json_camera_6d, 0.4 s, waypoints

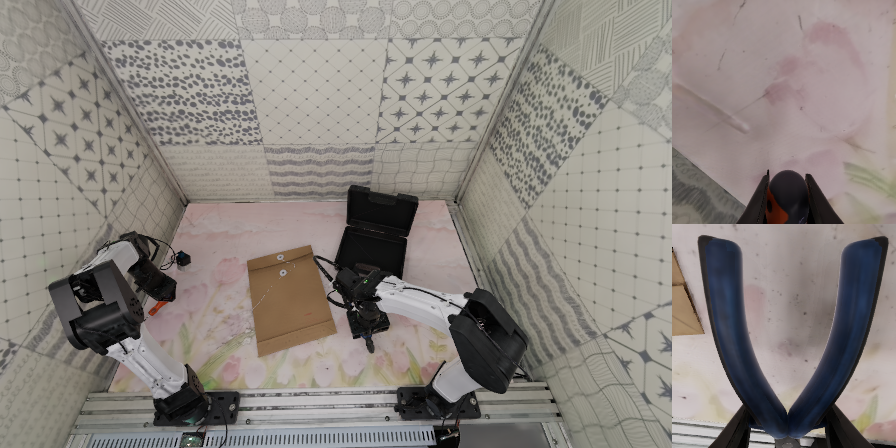R 85 302 802, 2 66 75, 97 -19 14, 53. L -518 222 874, 1 65 76, 87 37 -33, 25. Camera 874, 0 -64 -77
{"right": {"position": [0.085, 0.302, 0.802], "rotation": [-0.240, -0.727, 0.643, 0.971, -0.193, 0.144], "gripper": 0.053}, "left": {"position": [-0.518, 0.222, 0.874], "rotation": [0.492, -0.662, 0.565, 0.870, 0.366, -0.329], "gripper": 0.025}}

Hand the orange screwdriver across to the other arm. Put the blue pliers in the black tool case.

{"right": {"position": [0.084, 0.292, 0.791], "rotation": [-0.249, -0.737, 0.628, 0.969, -0.194, 0.155], "gripper": 0.012}, "left": {"position": [-0.518, 0.212, 0.861], "rotation": [0.486, -0.669, 0.562, 0.874, 0.370, -0.315], "gripper": 0.000}}
